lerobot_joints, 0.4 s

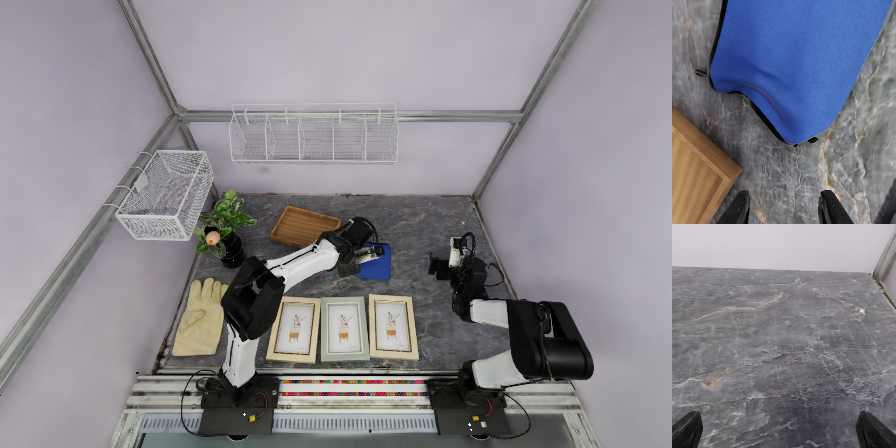R joints -3 86 22 43 -1 -2, 387 -321 99, 92 -3 -38, -2 -100 3, 91. L joints -43 113 88 -41 -11 38, 361 9 98, 41 -13 -90, -90 -22 -38, 43. Camera -108 58 882, 63 -1 -78, 0 -100 1
{"right_j1.pos": -2.9, "right_j2.pos": 86.5, "right_j3.pos": 21.6, "right_j4.pos": 43.2, "right_j5.pos": -1.0, "right_j6.pos": -1.8, "right_grip.pos": 100, "left_j1.pos": -43.4, "left_j2.pos": 112.6, "left_j3.pos": 87.6, "left_j4.pos": -40.7, "left_j5.pos": -11.0, "left_j6.pos": 38.4, "left_grip.pos": 47}

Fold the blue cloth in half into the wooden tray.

{"right_j1.pos": -2.9, "right_j2.pos": 86.5, "right_j3.pos": 21.6, "right_j4.pos": 43.2, "right_j5.pos": -1.0, "right_j6.pos": -1.8, "right_grip.pos": 100, "left_j1.pos": -46.8, "left_j2.pos": 124.7, "left_j3.pos": 106.7, "left_j4.pos": -58.0, "left_j5.pos": -9.2, "left_j6.pos": 45.0, "left_grip.pos": 42}
